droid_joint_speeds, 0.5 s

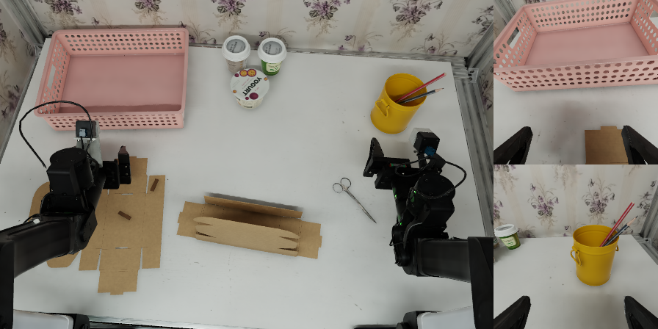R joints -2 89 14 63 2 4, 373 -312 121, 98 -4 -19, -6 -100 -6, 87. L joints -3 88 25 33 -7 4, 384 306 79, 87 8 -49, 3 -99 -12, 87. Camera -24 -2 842, 44 0 -90, -1 -100 0

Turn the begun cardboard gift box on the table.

[0.43, -0.58, 0.32, -1.49, -0.03, -0.48, 0.15, -0.35, -0.12, 0.47, -1.38, 0.17, -0.04, 0.16]
